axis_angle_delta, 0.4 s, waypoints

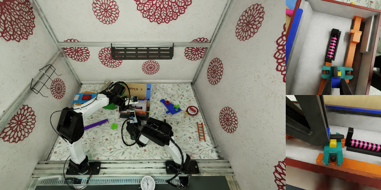R 346 4 71, 99 7 -11, 8 -100 6, 12. L 367 27 139, 16 -55 -82, -99 -10 -13, 11. Camera -130 -64 879, 64 0 -77, -1 -100 0

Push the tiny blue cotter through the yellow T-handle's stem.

right position: 0.0 0.0 0.1; rotation: 0.64 -0.40 -0.65 0.7; gripper: 0.0
left position: -0.5 1.4 0.0; rotation: 0.66 0.67 0.32 1.5; gripper: 0.0
